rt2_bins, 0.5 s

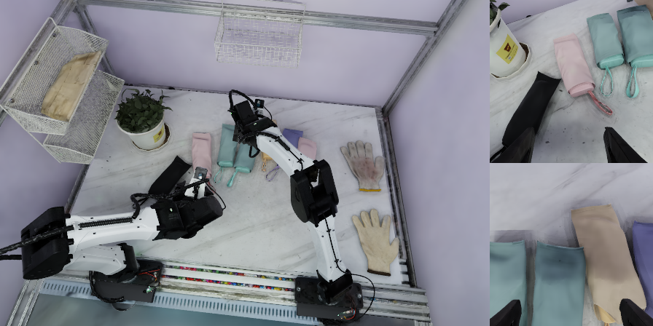R 487 -36 105, 58 -5 -81, -11 -99 -1, 82. L 243 131 144, 83 10 -54, -6 -96 -28, 61. Camera -124 -39 991, 48 3 -87, 10 -99 3

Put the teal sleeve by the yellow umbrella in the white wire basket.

0 132 138 119 128 133 128 37 121 118 128 131 129 128 93
